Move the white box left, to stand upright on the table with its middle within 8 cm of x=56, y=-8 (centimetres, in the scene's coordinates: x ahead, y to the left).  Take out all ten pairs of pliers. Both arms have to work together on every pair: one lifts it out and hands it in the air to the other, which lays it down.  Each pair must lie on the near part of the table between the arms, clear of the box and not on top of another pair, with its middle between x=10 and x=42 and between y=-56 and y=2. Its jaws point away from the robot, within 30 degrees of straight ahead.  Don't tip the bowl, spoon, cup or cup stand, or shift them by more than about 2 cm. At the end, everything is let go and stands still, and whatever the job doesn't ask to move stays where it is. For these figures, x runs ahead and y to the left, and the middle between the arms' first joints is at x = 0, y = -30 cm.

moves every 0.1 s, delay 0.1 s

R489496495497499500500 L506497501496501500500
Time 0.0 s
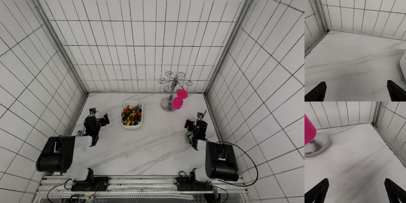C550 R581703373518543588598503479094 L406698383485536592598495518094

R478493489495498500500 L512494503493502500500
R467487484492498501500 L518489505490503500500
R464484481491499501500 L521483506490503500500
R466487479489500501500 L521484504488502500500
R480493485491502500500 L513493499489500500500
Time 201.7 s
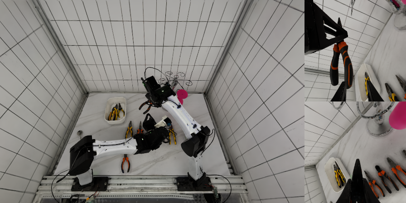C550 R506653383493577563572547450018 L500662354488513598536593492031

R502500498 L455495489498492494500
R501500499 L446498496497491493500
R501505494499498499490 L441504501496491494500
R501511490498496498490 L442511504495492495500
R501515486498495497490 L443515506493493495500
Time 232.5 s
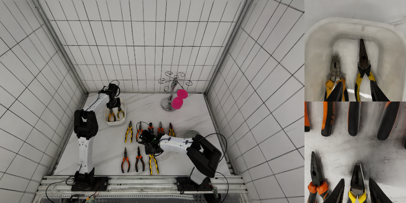C550 R501718326482597518597515517041 L429710413491594534596499527041

R499468502505500506500 L505526513496494502500
R498470502505500506500 L503518507497496502500
R499474502505500505500 L502509501498498502500
R499476501504500504500 L502504500
R499477502504500504500 L502503501
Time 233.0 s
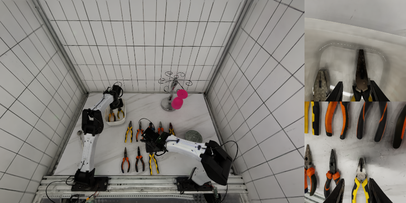C550 R501708326474594523596522517041 L429719417490595530595500532041

R498480502504500503500 L501504502
R498486502503500502500 L502504502
R498488502503500502500 L502503502
R498488502503500502500 L502501502
R498486502504500503500 L502499502
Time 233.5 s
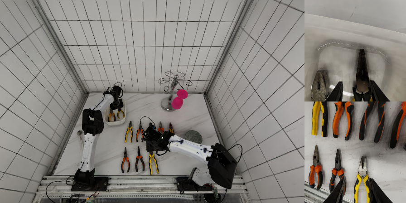C550 R501702326472593525595524518041 L429720416490595530595500532041

R497484503504500503500 L502499502
R496484503504500503500 L502499502
R496488503503500502500 L502500502
R497491502503500502500 L502500500
R498493502 L502501499
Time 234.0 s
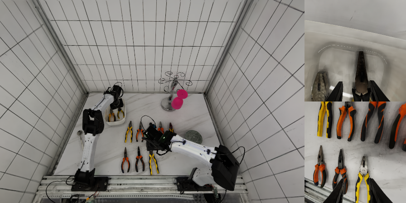C550 R501699326470592527595526518041 L429720417489594531595501532041

R498494502
R498495502
R498496502 L499501498
R498496502 L499500498
R498497502
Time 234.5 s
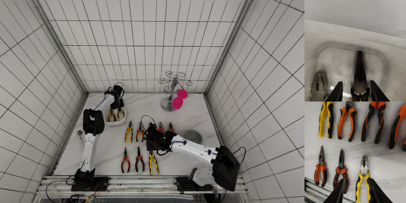C550 R501698326469591527595527519041 L430720417488595531595501532041

R498497502
R498498502
R498498502
R498498502
R498498502
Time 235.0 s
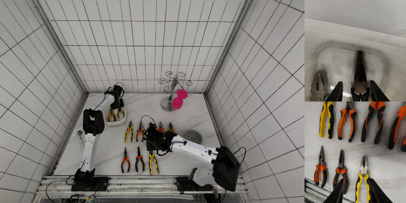C550 R501698327469591528595526519041 L430720417488595530595502532041

R498498502
R498499501
hold
hold
hold
hold
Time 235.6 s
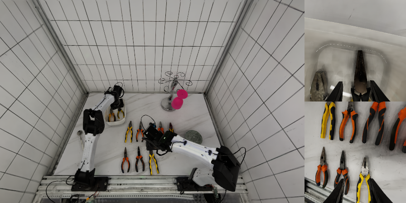C550 R500698327468590529594527519041 L430720417488595530595502532041

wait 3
L500502502
L500505503
L501508504
L501511505
L501513506
L501516507
L501516507
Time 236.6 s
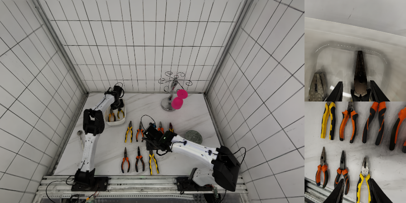C550 R500698327468590529594527519041 L430722417488595530595502532041

L501511506
L501506506
L501505505
L501505505
L501505505
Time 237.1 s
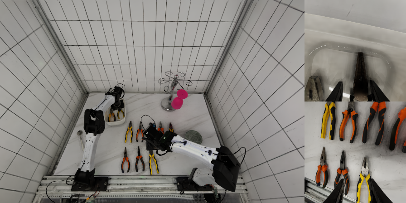C550 R500698327468590529594527519041 L430723418488595530595502532041

L501504504
L501504503
L501504501
L501504500
L500504499
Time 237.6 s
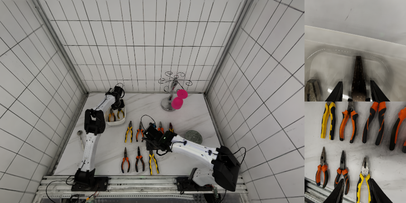C550 R500698327468590529594527519041 L430723419488594531595501532041

L500504499
L500504499
L501504499
L501504499
L501504499
L500504499
L500504499
L500504499500500500460
L500504499499500500460
L500504497499500500480
L500503496498500500481
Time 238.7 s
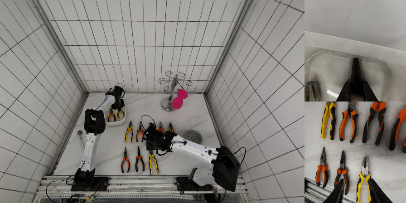C550 R500698327468590529594527519041 L430723420488594532595501532020

L500504496498500500481
L500504496
L500504496
L500504496
L500503496
L499503496
L499503497
L499503497
L500503497
L500503497
L499503497
L499503497
L499503497
L500503497
L500503497
R500497503499500503500 L498491496501500500490
R499494506499501506500 L497479496503500501490
R497489510498501510507 L497465497507500501490
R496485513498501514507 L498450498510500501490
R496484512498500514500 L497444499510500501490
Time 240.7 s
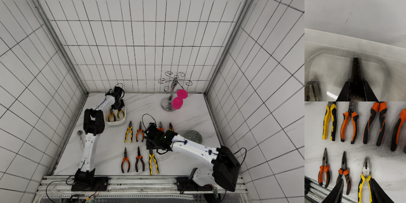C550 R500697328465589528594531517045 L430723419488593534595500532020

R494483511498499515505 L497430501511500498490
R494488506499498511505 L498430508513500498490
R494488506499498511500 L499415511516500495490
R496490504500498508500 L501418513516500495490
R498491503500498507500 L500424514516500496490
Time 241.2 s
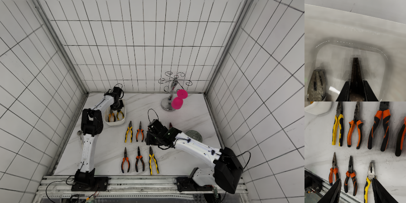C550 R499693332454585527589544513051 L430719415490594532595499531020

R497489505500499508500 L498418514517500494490
R498491504500499507505 L497423515516500495490
R498492504501499506505 L497424515516499496490
R499493502501498505500 L497427516517499497490
R499494502501498504500 L498430516517500498490
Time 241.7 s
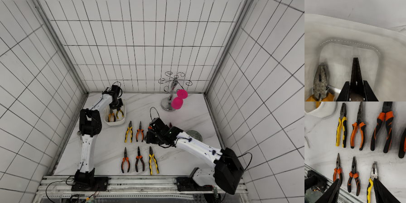C550 R498692333451583526587548513056 L430716415494594532595496531020

R500494502501499503500 L498431516517500498490
R498489507500500508500 L504418512517500490490
R498489507500500508500 L503423511516500490490
R497486511499500512500 L509421506515500484490
R494484512498500515505 L517433497513501479490
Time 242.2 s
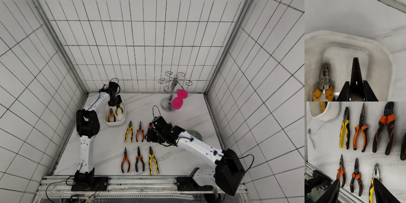C550 R499690335445580526584554512056 L431703417501591541594486530020

R493481514498500518505 L525442489511502474490
R492479515498500520505 L532448483510502472490
R490477514497500521500 L536450485511502470490
R489475515497500522500 L538449487512502469490
R489475515496500522500 L539448488513502468490
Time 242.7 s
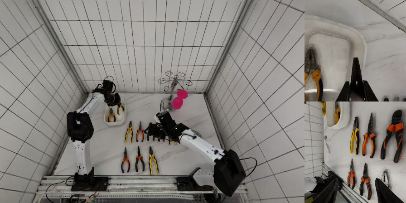C550 R498684342430567526571570507062 L440694408528586542586458529020

R489476515496500522506 L539446489514502467490
R489478515496499522506 L539444489514502467490
R489480515495499522506 L540442489515503467490
R489480516495499522500 L541441489515503467490
R490479516495500522505 L542440488515504466490
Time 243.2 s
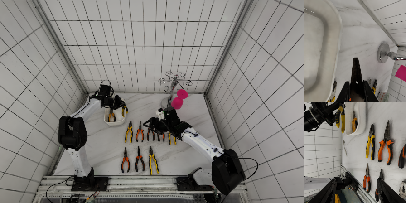C550 R496677348418550526553585503069 L450688401552573546569433528020

R490477517496500522500 L542439487515504466490
R491476517496500522506 L544437485516505466490
R491476518496500522505 L544436483516505466490
R492475518496500522505 L542434483517505466490
R493476517497500521500 L538433485517505467490
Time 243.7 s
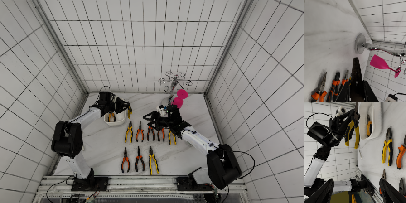C550 R493670355408528526528596496078 L463682393574546549538411526020

R494480513498499517500 L529437489516504473490
R495482511499499515500 L525438490516504476490
R496484509499499513500 L521440490516503479490
R497487509499500511500 L519443488516503481490
R498489508499500509500 L517447487515503483490
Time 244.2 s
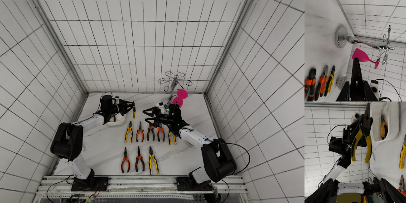C550 R491664359404512527511599494079 L472675390583525550516404522020

R499491507499500508500 L514449488514503485490
R500495506499500506500 L510452490514503488490
R500497506499500505500 L509453490514503489490
R499498506499500505500 L509456489513503489490
R499498506499500505500 L511459488512503489490
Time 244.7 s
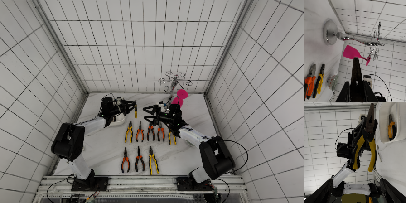C550 R491661361404505527503600493079 L475671389585515551506402518020

R499498506498500505500 L511460487512503489490
R500499505499500504500 L509462489512502491490
R500501504 L505465491511502493490
R501502504 L503467494511501494490
R501503503 L502469494510501495490
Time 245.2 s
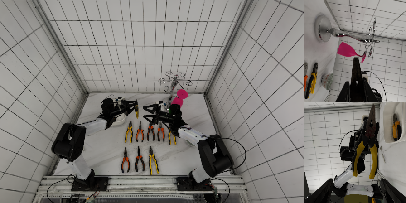C550 R490660362404501527499600493079 L477669387586509550501401517020

R501504503 L502470494510501495490
R500504502 L502471494510501496490
R500503501 L502473494509501496490
L502476495508501497490
L501484496506501498490
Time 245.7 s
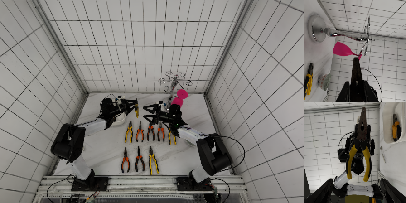C550 R490661362404501527499600492079 L478663386587503550498401510020

L500494498
hold
L500504501
L500504501
L500504501
L500504501
L500503501
L500503501
L500504501
L500503501
L500503501
R490497505499499495500 L500503501
R482494508498498492500 L500503501
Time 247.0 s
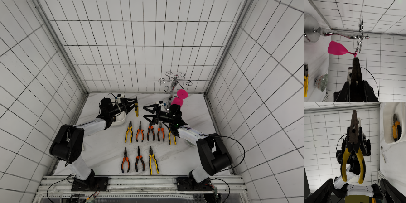C550 R490661363404502527499600492079 L478660385587501549497400507020

R479491510498498491500 L500502501
R477491507499498493500
R479499504498499494500
R481503504498500495500
R483502504499501496500
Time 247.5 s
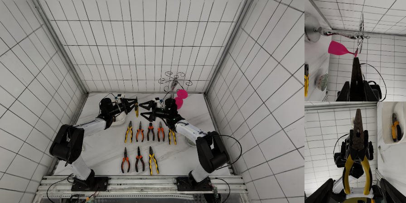C550 R484660366403509524507599489079 L478661385587501549497400508020

R485496504501501497500
R488493503
R489491503
R488493503
R486493503
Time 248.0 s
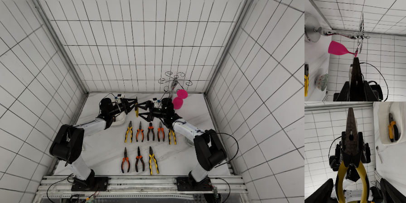C550 R481661367404512525509599488079 L478661385587501549497400508020

R488493502
R491491501
R493490501
R494489501
R494490500
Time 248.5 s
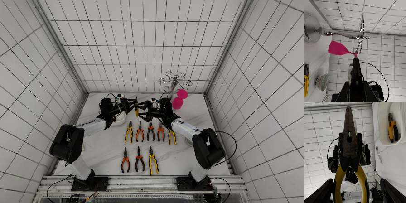C550 R479662367404513525510599488079 L478661385587501549497400508020

R493490500
R494492500
R497496500
hold
R500502500
